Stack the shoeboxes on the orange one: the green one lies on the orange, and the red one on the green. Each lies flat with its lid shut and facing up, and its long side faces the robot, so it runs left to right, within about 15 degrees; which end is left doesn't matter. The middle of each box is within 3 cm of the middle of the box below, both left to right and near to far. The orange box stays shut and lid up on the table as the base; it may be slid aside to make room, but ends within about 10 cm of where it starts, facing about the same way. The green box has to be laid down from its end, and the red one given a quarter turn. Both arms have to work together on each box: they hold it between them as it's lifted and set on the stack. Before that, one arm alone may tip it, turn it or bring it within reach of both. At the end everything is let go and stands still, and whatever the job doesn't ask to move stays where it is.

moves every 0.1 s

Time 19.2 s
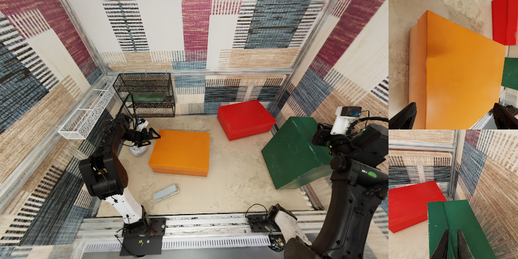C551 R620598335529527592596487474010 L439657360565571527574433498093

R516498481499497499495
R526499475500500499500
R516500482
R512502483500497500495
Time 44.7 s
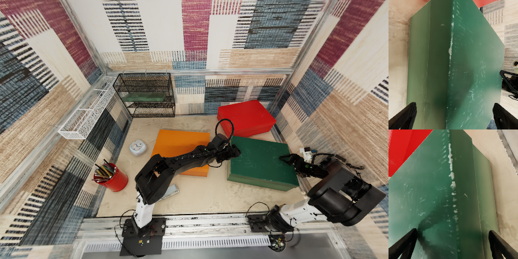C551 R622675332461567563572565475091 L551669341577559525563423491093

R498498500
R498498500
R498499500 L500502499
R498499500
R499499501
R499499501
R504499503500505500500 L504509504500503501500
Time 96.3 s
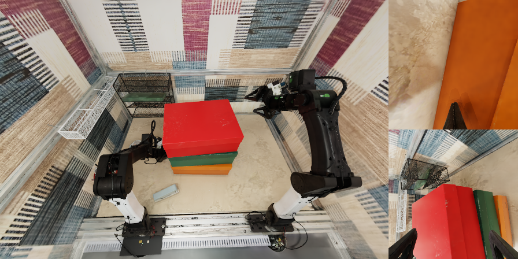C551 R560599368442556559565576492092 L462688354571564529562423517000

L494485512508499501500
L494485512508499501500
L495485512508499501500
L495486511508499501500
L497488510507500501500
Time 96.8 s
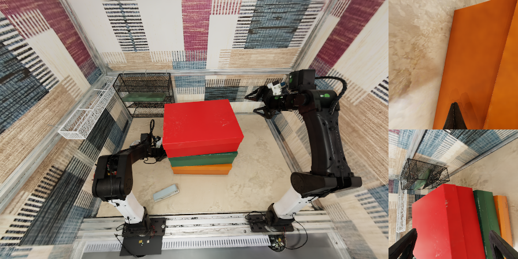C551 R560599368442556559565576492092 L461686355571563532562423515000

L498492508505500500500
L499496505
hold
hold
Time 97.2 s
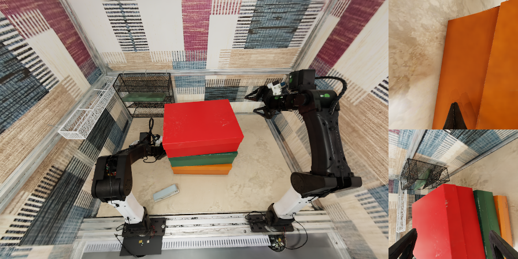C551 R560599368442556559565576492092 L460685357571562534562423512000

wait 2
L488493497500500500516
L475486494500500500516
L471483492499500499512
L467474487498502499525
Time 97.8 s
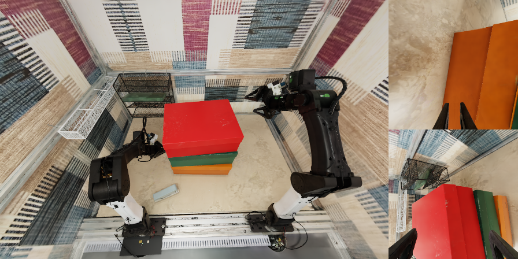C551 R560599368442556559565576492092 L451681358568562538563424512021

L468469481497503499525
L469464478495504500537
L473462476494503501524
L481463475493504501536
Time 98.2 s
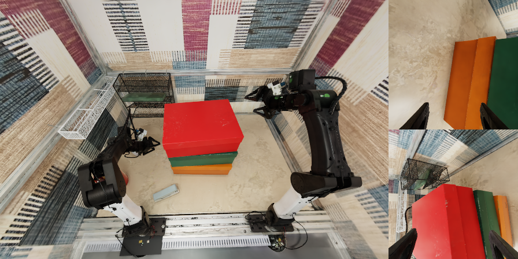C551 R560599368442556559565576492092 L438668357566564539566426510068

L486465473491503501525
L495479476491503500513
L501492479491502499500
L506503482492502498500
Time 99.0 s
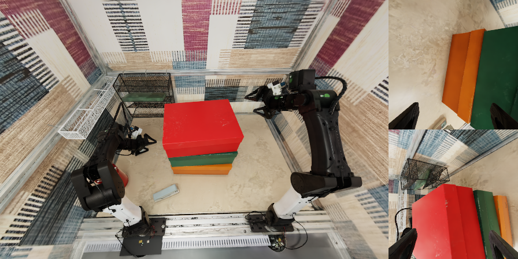C551 R560599368442556559565576492092 L435660352566567534567427513087

L502503495497500499500
L502503497
L502502498
L501502499
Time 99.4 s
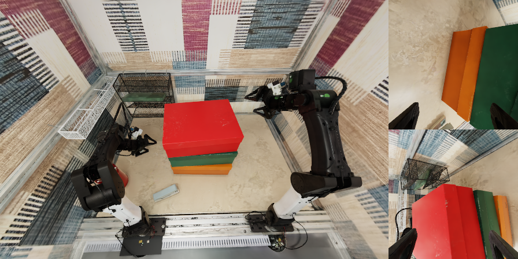C551 R560599368442556559565576492092 L435660351567567533567427514087

hold
hold
hold
hold
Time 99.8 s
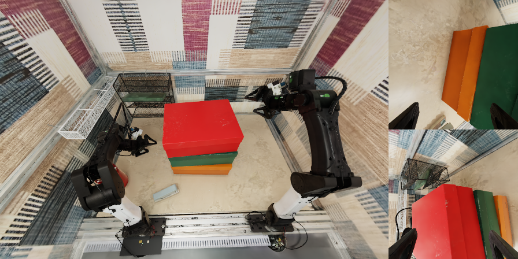C551 R560599368442556559565576492092 L435661351567567533567427514087

hold
hold
hold
hold
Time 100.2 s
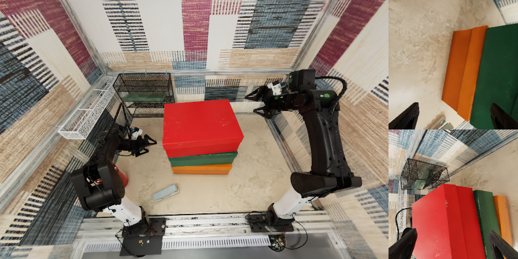C551 R560599368442556559565576492092 L435661351567567533567427514087

hold
hold
hold
hold
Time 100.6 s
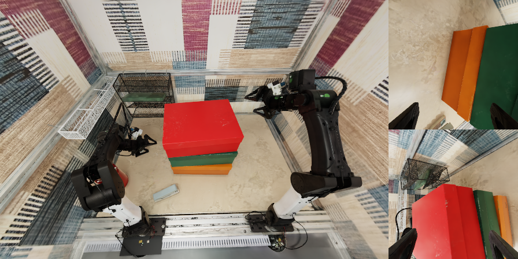C551 R560599368442556559565576492092 L435661351567567533567427514087

done
